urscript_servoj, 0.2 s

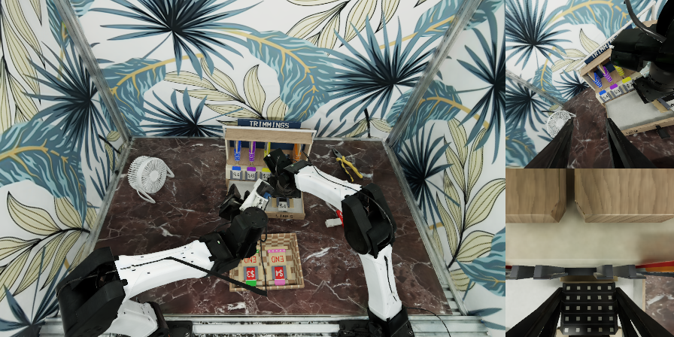R joints 32 126 98 -42 15 34, 446 -73 43, 41 -3 -91, -7 -100 0, 66. L joints -58 80 47 16 -61 22, 316 76 233, 98 6 -19, -7 -79 -61, 43. Camera -115 58 879, 62 -2 -78, -1 -100 2
servoj([0.5586, 2.2001, 1.7168, -0.7370, 0.2630, 0.5855]) # right
rq_move(67) # right
servoj([-1.0197, 1.4037, 0.8124, 0.2727, -1.0704, 0.3883]) # left
rq_move(131) # left

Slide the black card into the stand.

servoj([0.5949, 2.0686, 1.6835, -0.8506, 0.2622, 0.5453]) # right
rq_move(97) # right
